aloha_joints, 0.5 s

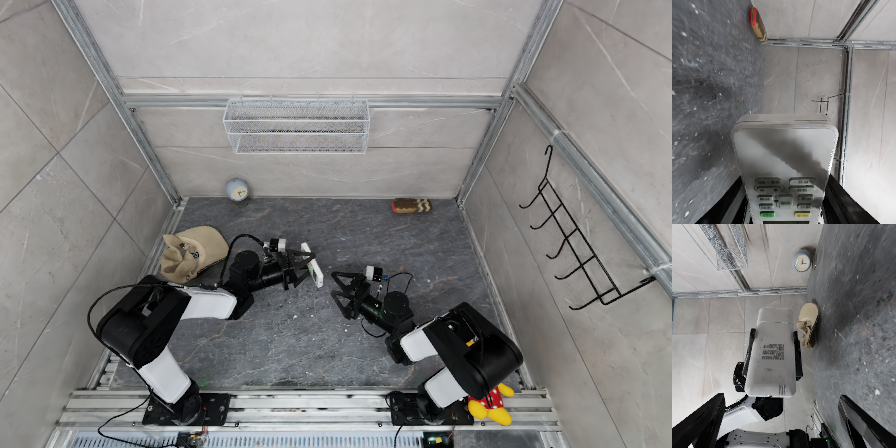R joints 31 88 11 76 -23 93, 268 -67 157, 59 81 -2, -5 1 -100, 93. L joints -28 99 37 55 36 -88, 336 8 167, 42 -90 -11, 8 -8 99, 53. Camera -127 -60 893, 64 -1 -77, 0 -100 1
[-0.497, 1.728, 0.640, 0.961, 0.628, -1.532, 0.56, 0.539, 1.535, 0.186, 1.327, -0.401, 1.616, 0.97]

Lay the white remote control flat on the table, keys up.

[-0.563, 1.607, 0.902, 0.008, 0.391, -1.463, 0.45, 0.375, 1.220, 0.015, 1.215, -0.594, 1.623, 0.98]
